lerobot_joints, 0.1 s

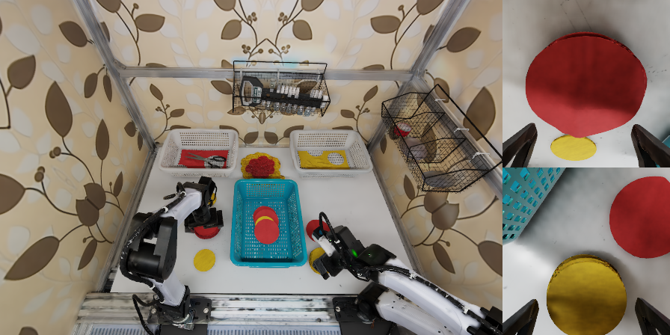R joints 35 51 24 -42 1 0, 154 -195 49, 31 21 -93, 58 -82 0, 93. L joints -12 98 62 -58 0 -22, 271 245 48, -5 0 -100, 17 -99 -1, 92. Camera -99 76 900, 62 -1 -79, -1 -100 0
{"right_j1.pos": 34.9, "right_j2.pos": 50.5, "right_j3.pos": 24.4, "right_j4.pos": -41.5, "right_j5.pos": 0.7, "right_j6.pos": -0.2, "right_grip.pos": 100, "left_j1.pos": -11.7, "left_j2.pos": 97.7, "left_j3.pos": 62.2, "left_j4.pos": -58.1, "left_j5.pos": 0.2, "left_j6.pos": -22.2, "left_grip.pos": 99}

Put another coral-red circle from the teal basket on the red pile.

{"right_j1.pos": 34.9, "right_j2.pos": 50.5, "right_j3.pos": 24.4, "right_j4.pos": -41.5, "right_j5.pos": 0.7, "right_j6.pos": -0.2, "right_grip.pos": 100, "left_j1.pos": -11.7, "left_j2.pos": 97.2, "left_j3.pos": 63.1, "left_j4.pos": -59.3, "left_j5.pos": 0.2, "left_j6.pos": -22.2, "left_grip.pos": 100}
